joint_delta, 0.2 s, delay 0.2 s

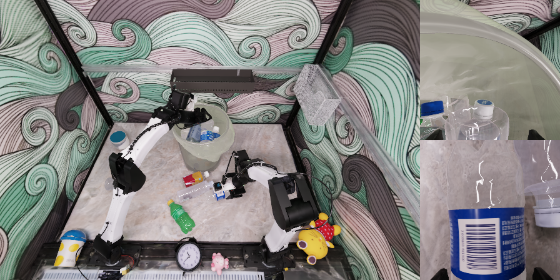R joints 16 97 54 -39 -28 -93, 266 -145 41, -1 48 -88, 93 33 16, 69. L joints -27 137 144 -46 19 -35, 531 -39 253, 51 -63 -58, -24 -75 61, 72. Camera -127 -71 879, 64 0 -76, 1 -100 0

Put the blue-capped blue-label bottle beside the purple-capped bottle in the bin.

R509502491516511512478 L495504507506516499501
